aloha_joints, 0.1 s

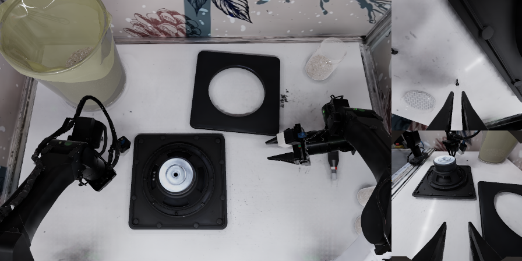R joints -6 118 77 -67 -60 -109, 335 -194 98, -5 88 -48, 100 6 0, 41. L joints -6 98 58 -52 0 37, 275 277 40, -3 2 -100, -68 -74 1, 16. Camera 147 2 848, 31 1 -95, 0 -100 -1
[-0.098, 1.706, 1.012, -0.907, 0.002, 0.640, 0.17, -0.100, 2.056, 1.352, -1.174, -1.043, -1.907, 0.43]

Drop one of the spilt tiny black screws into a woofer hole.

[-0.100, 1.724, 0.978, -0.846, 0.007, 0.604, 0.16, -0.100, 2.056, 1.352, -1.174, -1.043, -1.907, 0.43]
